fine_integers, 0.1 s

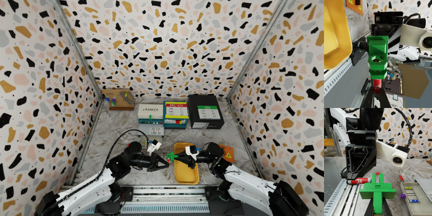R 138 -29 210, 2 100 -5, 100 -2 -1, 11. L 97 23 221, -9 -97 -23, 0 -23 97, 9. Camera -100 59 905, 63 -2 -78, -1 -100 2
13824,-2877,21022,-12649,-12323,-11935,1065,9708,2257,22076,18055,-643,-741,889

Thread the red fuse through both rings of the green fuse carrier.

13845,-2889,20956,-12686,-12316,-11923,392,10636,2136,22177,18049,-650,-738,208
